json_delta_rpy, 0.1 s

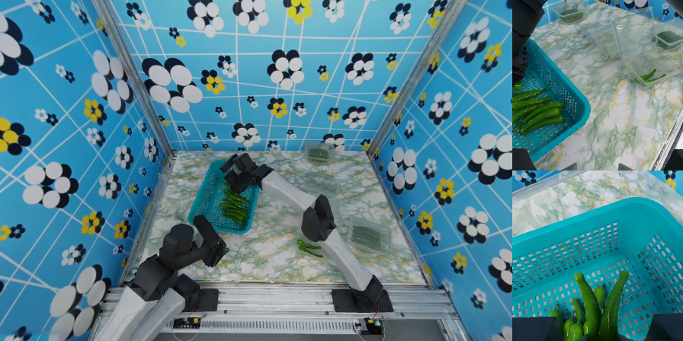R 429 163 83, 37 61 -70, 85 -53 -2, 26. L 132 180 175, 55 -66 -51, -77 -64 0, 44. Camera -123 60 875, 64 1 -77, 0 -100 -1

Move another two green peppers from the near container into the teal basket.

{"right": {"position": {"x": 0.0, "y": 0.0, "z": 0.8}, "rotation": {"roll": 0.2, "pitch": -0.2, "yaw": -0.1}, "grip": 0.71}}
